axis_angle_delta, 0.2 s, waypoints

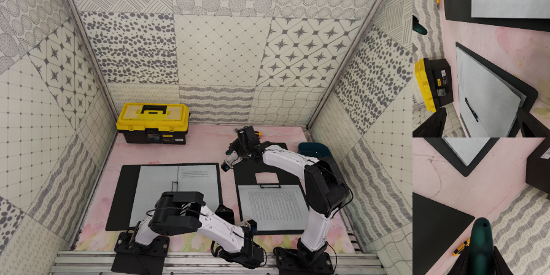R 411 -30 132, 58 32 -75, 37 71 60, 26. L 113 8 77, 82 15 -55, -53 -15 -84, 85. Camera -208 67 902, 66 4 -75, 8 -100 3

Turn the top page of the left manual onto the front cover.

right position: 0.0 0.0 0.0; gripper: 0.0
left position: 0.2 0.0 -1.6; rotation: -0.51 0.38 0.77 0.2; gripper: 8.5
